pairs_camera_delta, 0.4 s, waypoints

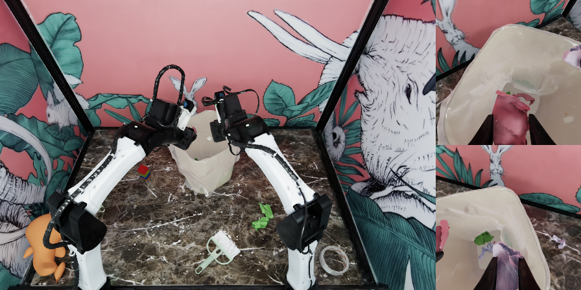R 15 -60 829, -21 -12 97, 95 -25 17, 22. L -100 -35 844, 39 -4 92, 85 41 -34, 37. Camera 912, 0 -63 -78

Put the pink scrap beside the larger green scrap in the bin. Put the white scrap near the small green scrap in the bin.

R: position x=-14 y=-20 z=-10 rotation rx=+3.7 ry=-1.1 rz=+2.2 grip=-6 | L: position x=+7 y=-26 z=-8 rotation rx=+4.2 ry=+2.2 rz=-0.6 grip=-6
